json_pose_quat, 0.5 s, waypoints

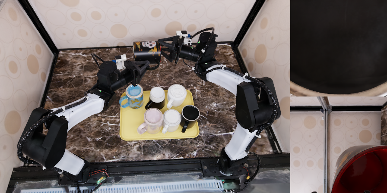R 455 -53 292, 41 91 2, 0 2 -100, 46. L 380 11 258, 58 -81 -7, 9 -2 100, 14. Camera -111 33 837, 51 -1 -86, -5 -100 -2
{"right": {"position": [0.455, -0.053, 0.292], "rotation": [0.698, -0.686, 0.149, -0.144], "gripper": 0.046}, "left": {"position": [0.380, 0.011, 0.258], "rotation": [0.657, 0.687, 0.246, 0.187], "gripper": 0.014}}

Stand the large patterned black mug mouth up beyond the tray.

{"right": {"position": [0.463, -0.041, 0.291], "rotation": [0.694, -0.687, 0.157, -0.148]}, "left": {"rotation": [0.656, 0.688, 0.248, 0.186], "gripper": 0.000}}
